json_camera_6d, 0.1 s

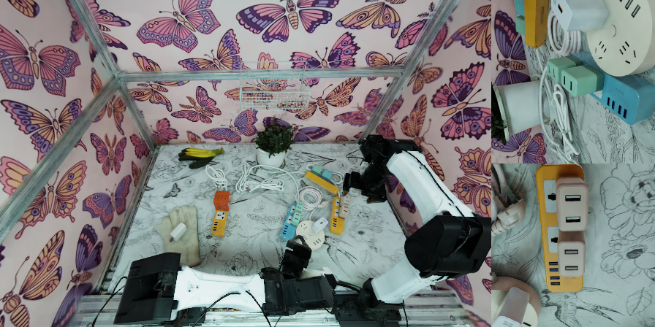R 393 119 713, 1 64 77, 93 28 -25, 80. L 156 265 626, 35 -29 89, -18 91 37, 79. Camera 802, -1 -64 -77
{"right": {"position": [0.393, 0.119, 0.713], "rotation": [0.375, -0.716, 0.589, 0.927, 0.281, -0.248], "gripper": 0.080}, "left": {"position": [0.156, 0.265, 0.626], "rotation": [0.920, 0.293, -0.261, -0.185, 0.910, 0.370], "gripper": 0.079}}

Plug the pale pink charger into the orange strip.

{"done": true}
